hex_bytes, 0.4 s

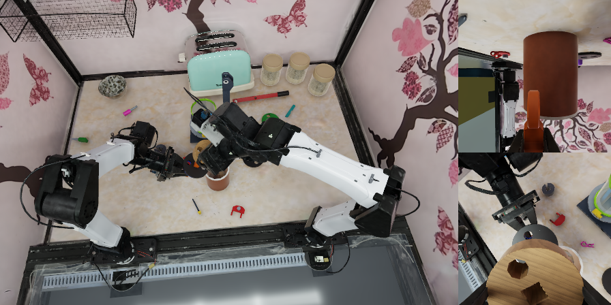R -62 650 328, -59 77 23, 57 20 80, 74. L -139 803 342, 90 42 -14, 16 0 99, 14. Camera 915, -1 89 45, 100 1 0

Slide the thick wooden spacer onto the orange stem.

7D87FD878800800800A8E800800800800800800FFF
